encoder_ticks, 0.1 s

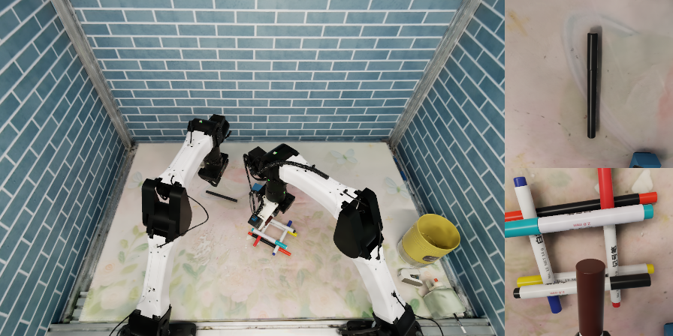R joints 41 132 125 -85 0 -101, 330 -21 111, -5 -3 -100, 62 79 -5, 10. L joints -16 135 132 -82 0 -87, 455 168 123, 8 -3 -100, 94 -34 9, 39. Camera -117 61 880, 63 -2 -77, -1 -100 1
2510,3553,3470,1076,2052,893,10,1861,3584,3555,1116,2048,1058,39

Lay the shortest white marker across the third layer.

2538,3514,3396,1143,2054,837,3,1856,3587,3567,1107,2047,1071,39
